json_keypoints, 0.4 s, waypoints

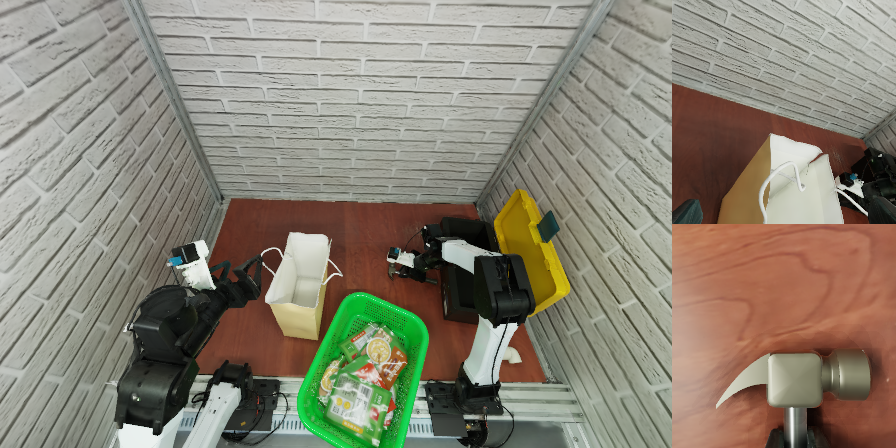R 382 -187 14, 11 46 -88, 97 -25 -1, 10. L 188 255 391, 94 -25 -21, -13 -87 47, 88. Camera -99 60 890, 63 0 -78, 2 -100 2
{"right": {"points": [368.5, -242.3, 120.2, 367.4, -183.6, 14.5, 396.8, -191.3, 14.3]}, "left": {"points": [74.5, 285.7, 416.5, 180.9, 208.2, 416.9, 194.7, 302.6, 365.5]}}

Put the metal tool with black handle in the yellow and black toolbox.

{"right": {"points": [366.3, -208.4, 223.8, 375.7, -159.0, 114.4, 393.6, -167.9, 113.7]}, "left": {"points": [74.5, 285.7, 416.6, 180.9, 208.2, 417.1, 194.7, 302.6, 365.6]}}
